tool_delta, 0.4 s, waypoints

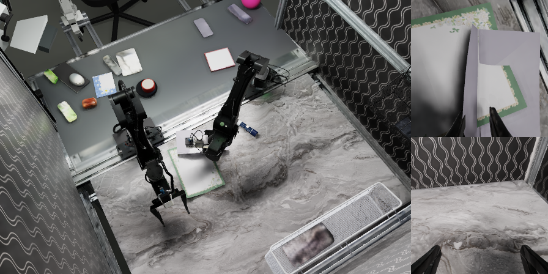R -114 1295 339, 45 27 -85, -89 7 -45, 92. L -11 1347 635, -43 90 12, -8 -16 98, 26. Camera 1390, 0 89 46, 100 0 0

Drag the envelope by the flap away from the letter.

R500500500 L502500494502501500489
